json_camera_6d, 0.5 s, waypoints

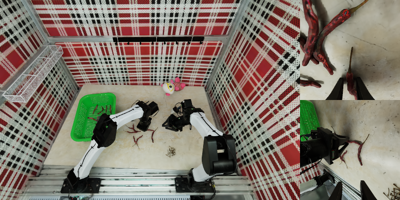R 96 161 843, -69 36 63, 70 55 46, 26. L -38 201 961, -1 64 77, 40 -70 59, 19. Camera 878, 0 -64 -77
{"right": {"position": [0.096, 0.161, 0.843], "rotation": [0.175, -0.755, 0.632, 0.703, 0.545, 0.457], "gripper": 0.026}, "left": {"position": [-0.038, 0.201, 0.961], "rotation": [-0.915, -0.320, 0.246, 0.403, -0.702, 0.586], "gripper": 0.019}}

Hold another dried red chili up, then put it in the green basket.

{"right": {"position": [0.096, 0.162, 0.843], "rotation": [0.176, -0.758, 0.628, 0.706, 0.542, 0.457], "gripper": 0.026}, "left": {"position": [-0.037, 0.201, 0.961], "rotation": [-0.916, -0.317, 0.247, 0.402, -0.705, 0.584], "gripper": 0.005}}
